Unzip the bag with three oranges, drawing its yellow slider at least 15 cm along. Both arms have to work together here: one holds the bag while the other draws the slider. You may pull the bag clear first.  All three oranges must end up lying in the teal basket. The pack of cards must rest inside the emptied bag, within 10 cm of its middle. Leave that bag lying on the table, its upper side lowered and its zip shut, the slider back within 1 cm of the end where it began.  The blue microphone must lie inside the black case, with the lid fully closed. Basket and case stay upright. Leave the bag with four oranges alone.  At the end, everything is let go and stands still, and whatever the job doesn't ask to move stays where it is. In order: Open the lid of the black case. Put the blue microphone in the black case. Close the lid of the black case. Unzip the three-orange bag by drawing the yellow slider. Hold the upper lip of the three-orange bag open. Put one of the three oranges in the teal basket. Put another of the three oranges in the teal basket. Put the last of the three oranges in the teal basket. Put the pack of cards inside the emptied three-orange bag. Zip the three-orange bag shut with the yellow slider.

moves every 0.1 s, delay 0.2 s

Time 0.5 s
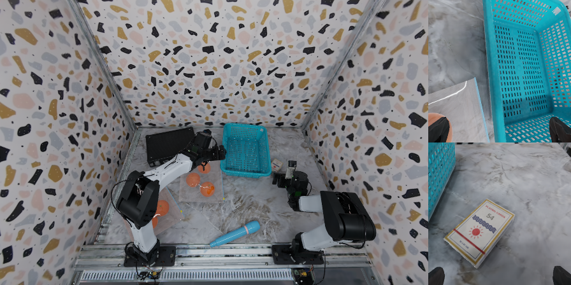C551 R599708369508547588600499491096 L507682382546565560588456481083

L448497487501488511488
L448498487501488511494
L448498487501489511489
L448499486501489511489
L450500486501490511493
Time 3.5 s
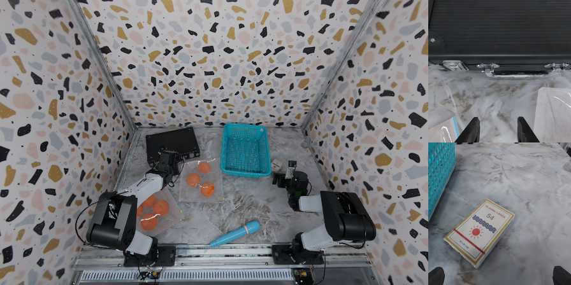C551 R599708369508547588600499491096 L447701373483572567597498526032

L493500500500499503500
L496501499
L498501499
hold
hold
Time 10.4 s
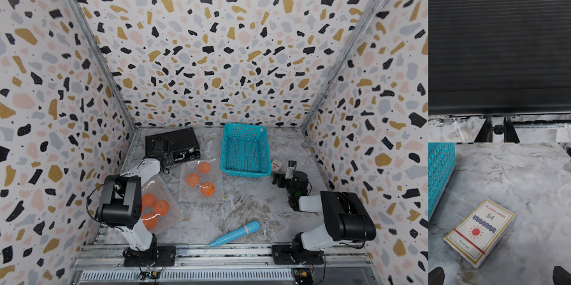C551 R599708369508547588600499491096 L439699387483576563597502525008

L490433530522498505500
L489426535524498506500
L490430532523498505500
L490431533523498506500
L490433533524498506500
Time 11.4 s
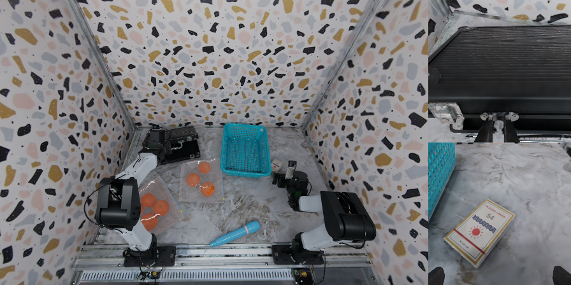C551 R599708369508547588600499491096 L436684396480565574597502524008

L488439541526497506500
L489442538526497505500
L490445535524497503500
L490448532522497502500
L492450527520497501500
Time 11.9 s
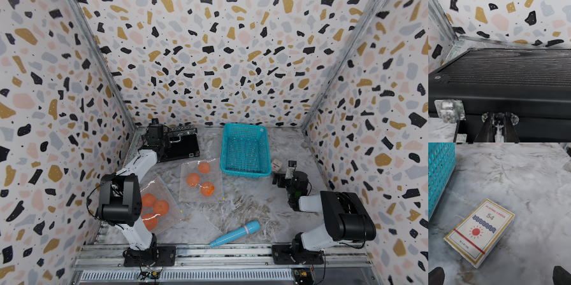C551 R599708369508547588600499491096 L434679404478556580597504524009

L493452523519497500500
L494454520518497500500
L494455519518497500500
L494456518517497500500
L494456518517497499500
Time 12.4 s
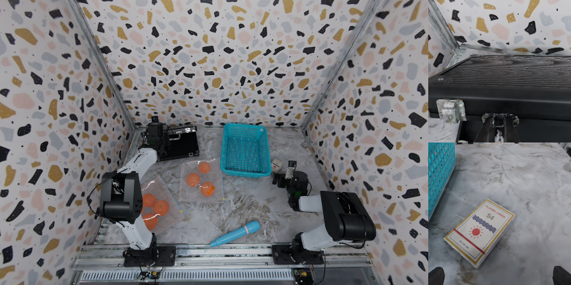C551 R599708369508547588600499491096 L433677407477554581597505524009

L495458517517497499500
L495461514516497499500
L496467511514497499500
L497472509512498499500
L498477507510498499500
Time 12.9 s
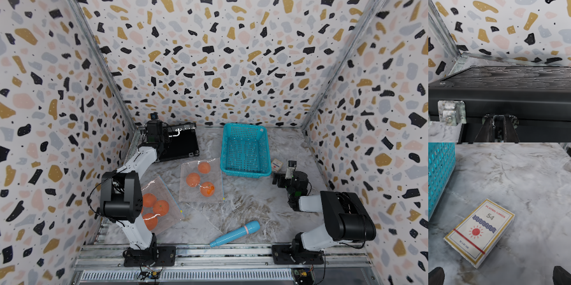C551 R599708369508547588600499491096 L433673410476548584597504525009

L499481505508499499500
L500485503506499499500
L501490501504500499500
L502492500
L502494500
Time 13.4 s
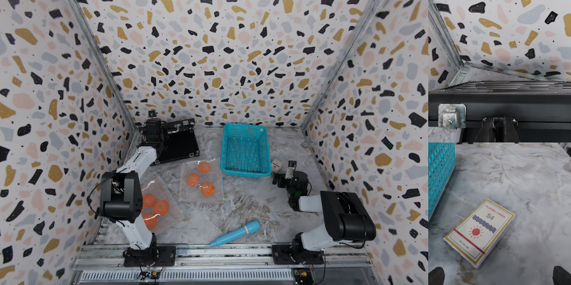C551 R599708369508547588600499491096 L432669411474542587596502527008

L502496499
L502496499
L502497499
L502497499
L502497499
L502497499
L502497499
L502497499
L502497499
L502497499
L502498499
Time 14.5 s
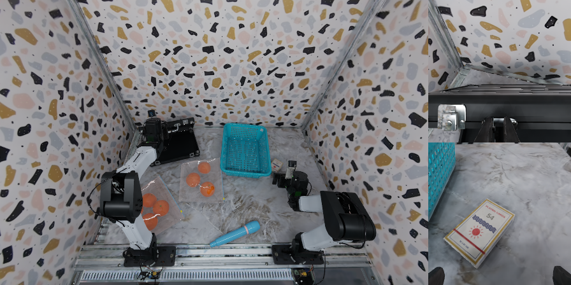C551 R599708369508547588600499491096 L432668412474541587596501528008

L502499499
hold
hold
L501502500
L501503500
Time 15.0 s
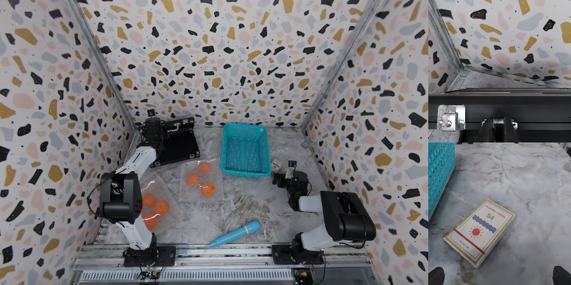C551 R599708369508547588600499491096 L432667411475541588596501527008

L501503500
L501503500499501500523
L501503500499501500523
L501512498495500501514
L501552495483500501500
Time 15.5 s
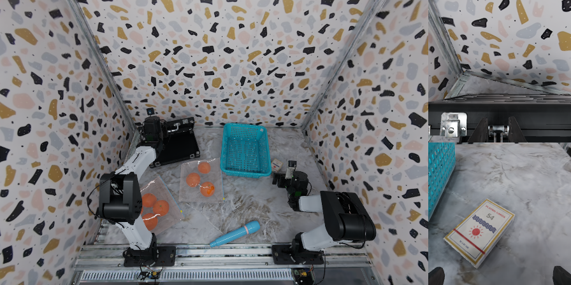C551 R599708369508547588600499491096 L432653413475527593596496527030

L501581496475500501500
L501582496474501501500
L501573495476501501500
L504534484482501501500
L506494475488501501500
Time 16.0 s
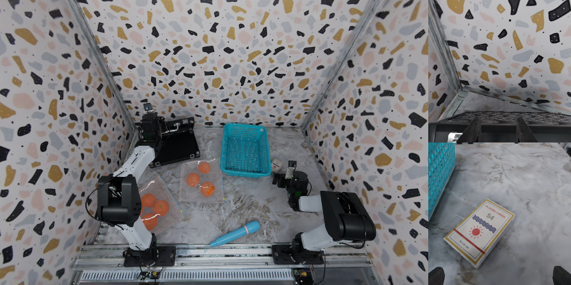C551 R599708369508547588600499491096 L432660414475532591596498527030

L515480466491506501500
L523474460493511502500
L526476461494513502500
L529493460492513502507
L531509460490513502507
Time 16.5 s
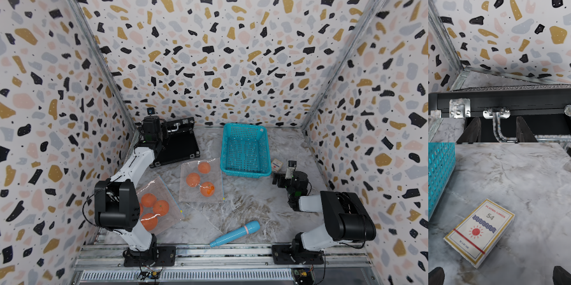C551 R599708369508547588600499491096 L436657404480540589598502521030

L534516459489514502500
L524510469491510502500
L522504470494509502500
L523504467494509502500
L529508460493511502500
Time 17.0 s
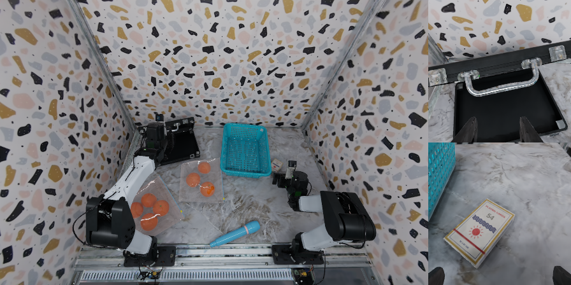C551 R599708369508547588600499491096 L447660393492548587600505506037

L521503469495508502500
L520504469495508502506
L522507467494509502506
L527511461493511502500
L519506469495508502500
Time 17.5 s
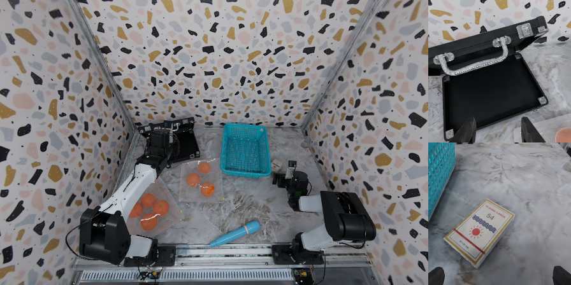C551 R599708369508547588600499491096 L457663383501552585600508494042

L518506469495507502500
L520509467494508502500
L525513461493510503500
L517509469495507502500
L515508470495506503505
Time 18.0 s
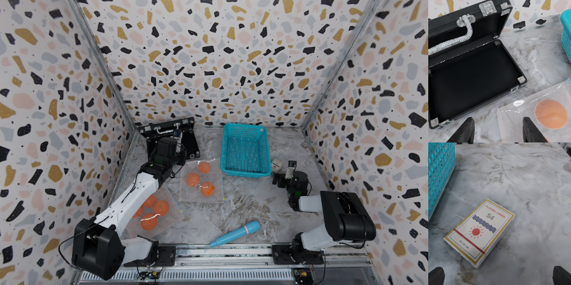C551 R599708369508547588600499491096 L468667372512557581597509480042

L517510468494507503505
L521512463493509503500
L513509470495506503500
L511510470495505503500
L514512468494506503500
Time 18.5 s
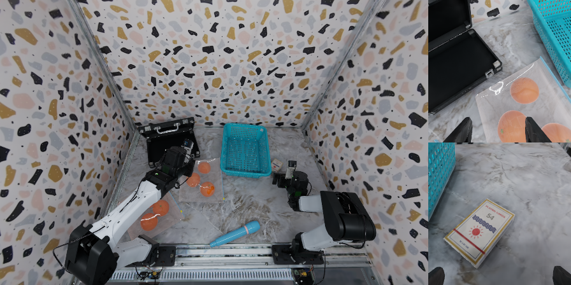C551 R599708369508547588600499491096 L478671361522561576593510466046

L519514463493507504500
L512510472495504503500
L509510472495504503500
L510512470495505503500
L515514465494506504500
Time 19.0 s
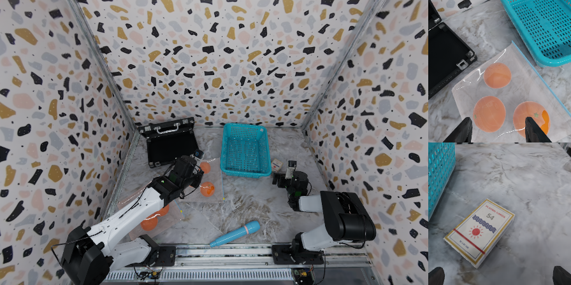C551 R599708369508547588600499491096 L487675351529565570588510454046

L510510473495504503500
L508511474495504504506
L509513472495504504506
L515517466494507505500
L509513474495504504500
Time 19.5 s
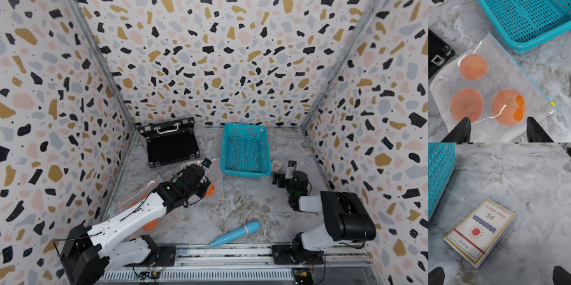C551 R599708369508547588600499491096 L496679341536569563581510443052

L507514476494503505500
L510518474494504505500
L515521468493507506500
L508517476494505506500
L508516478495504505500
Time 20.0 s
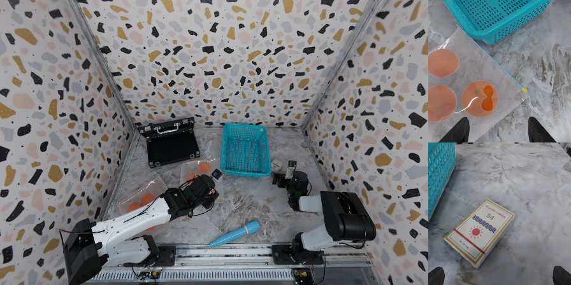C551 R599708369508547588600499491096 L506684329542573554572509431052

L511517475494506505500
L517520468493508506500
L511515476495506505500
L512514477495506504500
L515512475494507503500
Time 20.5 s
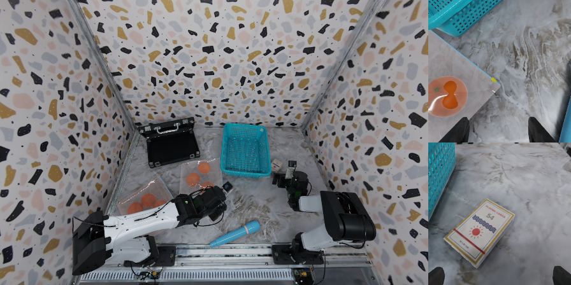C551 R599708369508547588600499491096 L513690319544578544562509422052

L521516470493509503500
L516510477495507502500
L518507478495507501500
L522505477495508501500
L525508474494509501500
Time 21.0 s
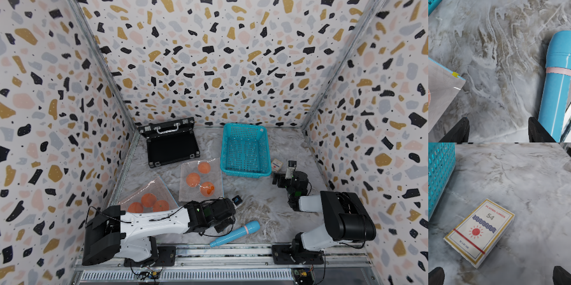C551 R599708369508547588600499491096 L519697309545583535552508415052

L521505478495507501500
L517502482496506500500
L516500485496505500500
L516500485496505500500
L514500486497505500500
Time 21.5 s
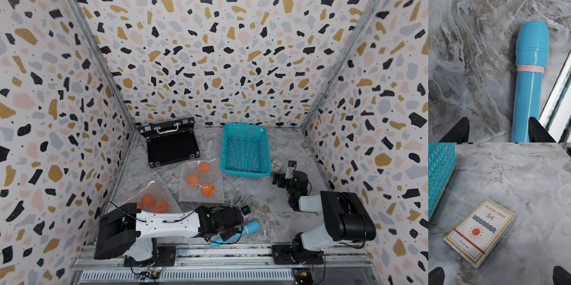C551 R599708369508547588600499491096 L526703301545585525542504409052

L511499488497504500500
L509498491498503500500
L508497492498503500500
L508497492498503500500
L508497492498503501500
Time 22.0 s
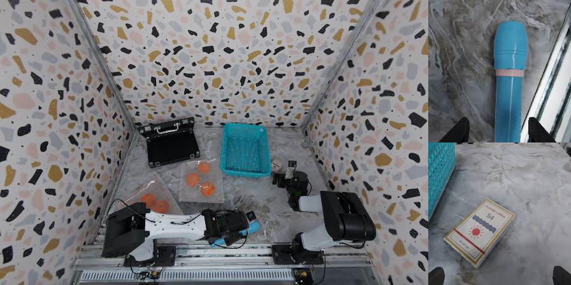C551 R599708369508547588600499491096 L530705297546586520537502407052

L508498492498503501500
L506496494
L503496496
L502494498
L502494498
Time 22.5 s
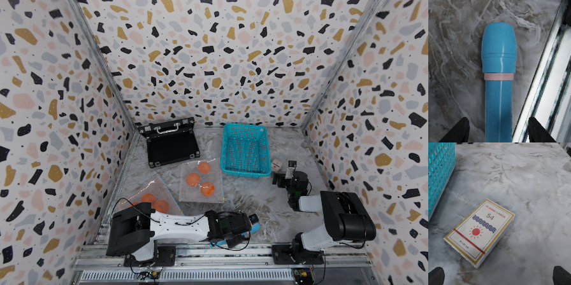C551 R599708369508547588600499491096 L532706295546587517535500406052

L502494499
L502494499
L500496499
L497500498
L495503498
L496502499
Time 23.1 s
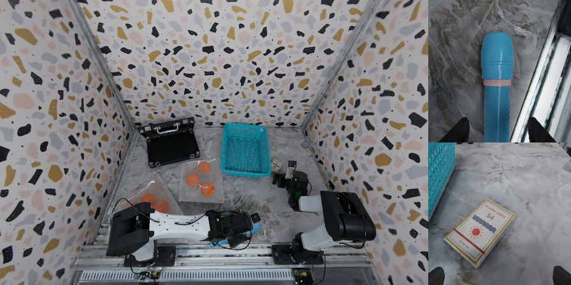C551 R599708369508547588600499491096 L533704295547586518535500406052

L498501500
hold
hold
hold
hold
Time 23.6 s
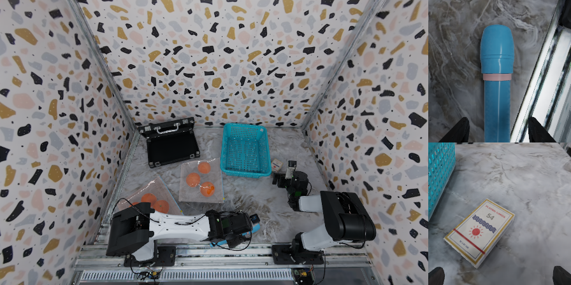C551 R599708369508547588600499491096 L532705295546587517534500406052

L503510503
L506521505
L506528505
L504530503
L501526503
L501521503
L501516503
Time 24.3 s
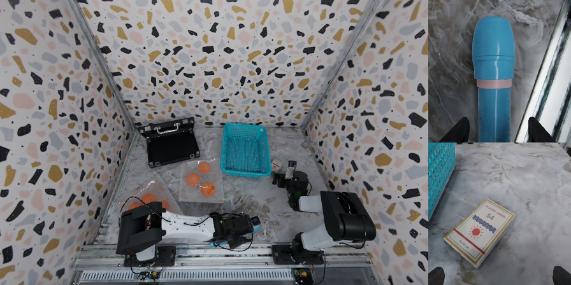C551 R599708369508547588600499491096 L534713295544588516533501406052

L500514503
L499510503
L498507503
L497506503
L496506503
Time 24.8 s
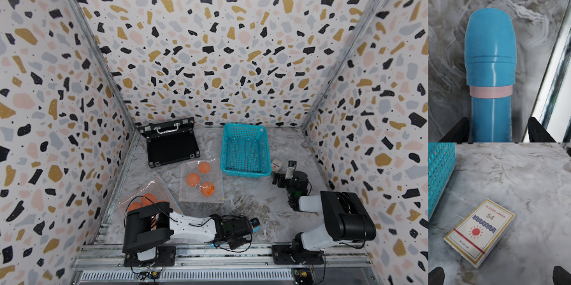C551 R599708369508547588600499491096 L535717295546587517533500406052

L495507502500500500463
L495507502500500501463
L495506502500500501481
L494506501500500501483
L494506501500500502483
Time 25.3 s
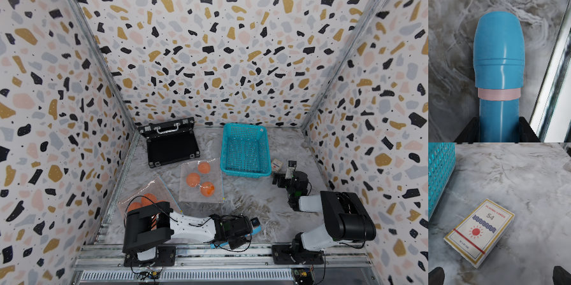C551 R599708369508547588600499491096 L536717295548586516533500406033

L494506500500500503483
L493494502500500503490
L493483503500500503490
L493472505500500503490
L496461507
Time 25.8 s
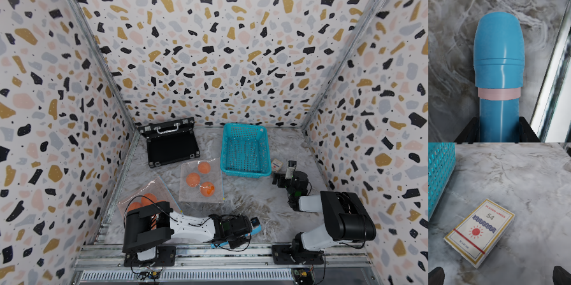C551 R599708369508547588600499491096 L536717296548586516533500405033

L501463505
L507467503501500497490
L508475501501500496490
L508478501501500495490
L511477501501500494490
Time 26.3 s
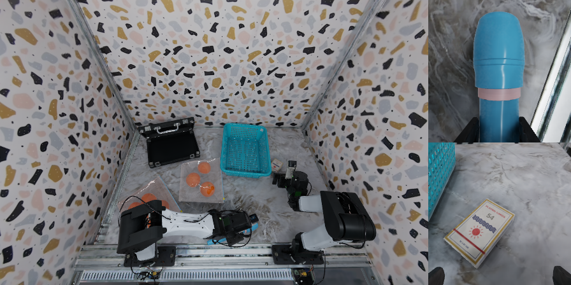C551 R599708369508547588600499491096 L531713297541590516533501406033

L512477501501500493490
L512478501501500494490
L509484501501500495490
L504493500
hold
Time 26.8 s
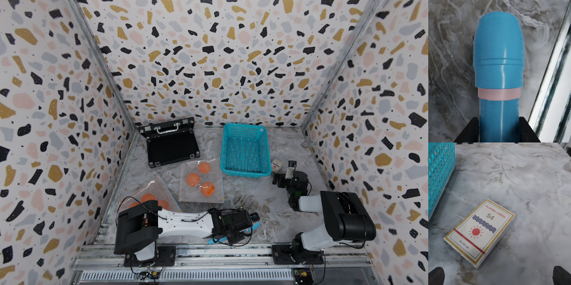C551 R599708369508547588600499491096 L534707298546587517533501406033

L500502499
L500502499
L500502499
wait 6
L491494511504498500490
L483487521508496499490
L475480530512494499490
L478484527511495500490
L477485529512495501490
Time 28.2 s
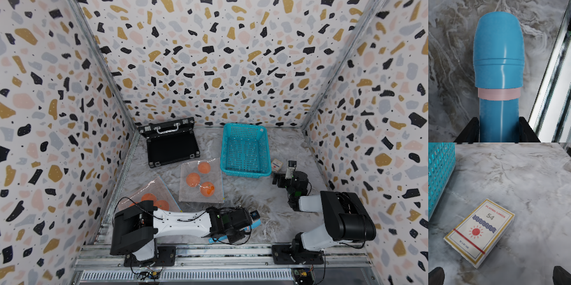C551 R599708369508547588600499491096 L532704301548585521536503407033

L474488530513495503490
L468485536515494503490
L475487528512495503490
L475486528513495503490
L473488529513495504490
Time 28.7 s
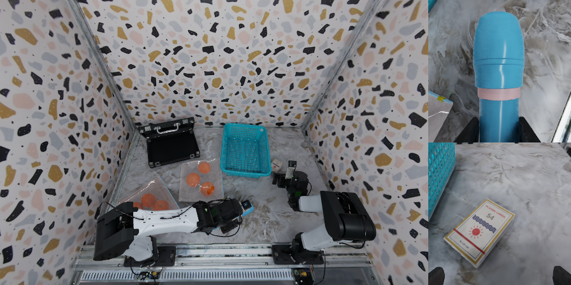C551 R599708369508547588600499491096 L525696312548580535542514410033

L467485535515494504490
L473488528512495504490
L474488528512496504490
L473489529512496504490
L467486535514495504490
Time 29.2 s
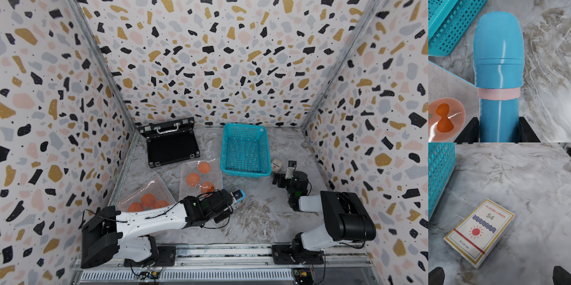C551 R599708369508547588600499491096 L517690321546575548547525415033

L476488527512496503490
L478486528512497503490
L478487530512497503490
L471485537514496503490
L479487527512497502490
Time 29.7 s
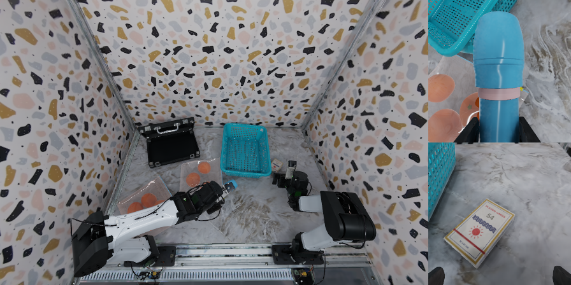C551 R599708369508547588600499491096 L508686332541571558550536421033

L480487527512498502490
L478487530512498502490
L471487537513497502490
L481489527510499501490
L485489525510501501490
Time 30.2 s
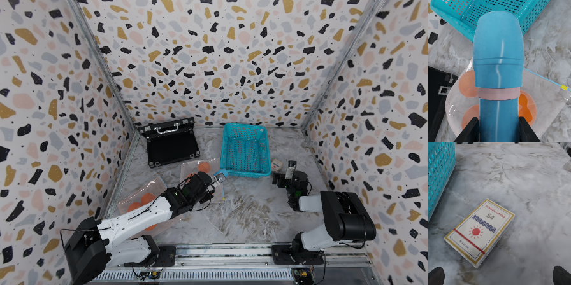C551 R599708369508547588600499491096 L497683344534564569554547430033

L484490528510502501490
L476491535511501502490
L483492526509501501490
L486495526509503502490
L485498528509504502490
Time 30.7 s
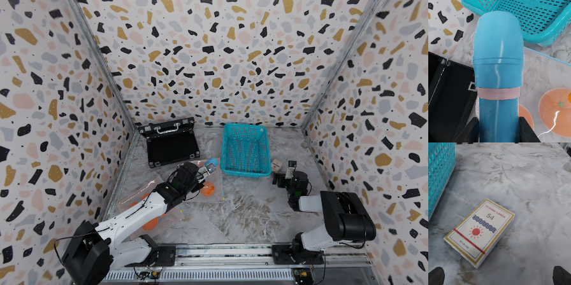C551 R599708369508547588600499491096 L487679356530558576555555437033

L478501536509503503490
L485501527508503503490
L488500526508505502490
L486500529508506502490
L479503536509504503490
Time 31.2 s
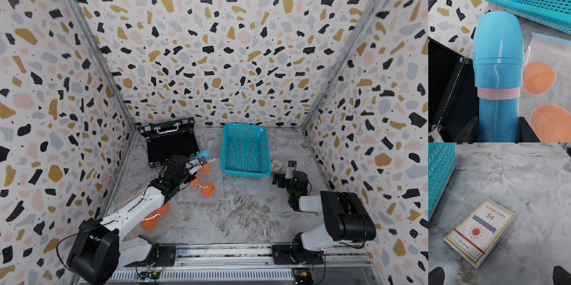C551 R599708369508547588600499491096 L480680365529553580552561441033

L485502527507504502490
L489500527508506502490
L488498530509507502490
L481502538509506503490
L487497530508505502490
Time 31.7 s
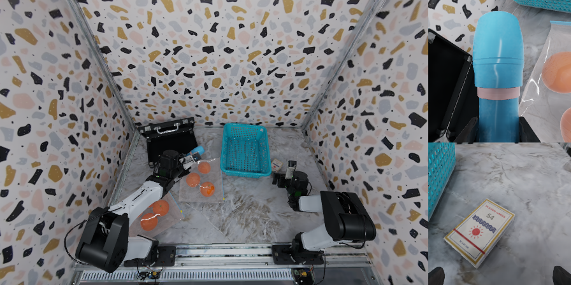C551 R599708369508547588600499491096 L470684376528551581549565442033

L489492532510507502490
L488491535511509502490
L482497541510509503490
L487498530508507502490
L490500528508509503490
